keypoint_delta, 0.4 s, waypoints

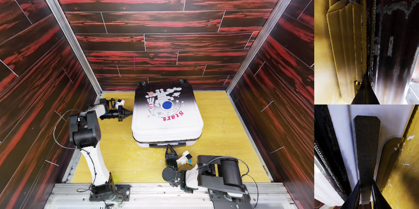R 64 725 261, -10 12 99, 2 99 -11, 23. L -175 679 476, 94 25 24, 25 -97 2, 0. Camera 797, -1 78 63, 100 1 0

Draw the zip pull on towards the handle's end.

R500500500501523497500477503 L505503417500501502500501501
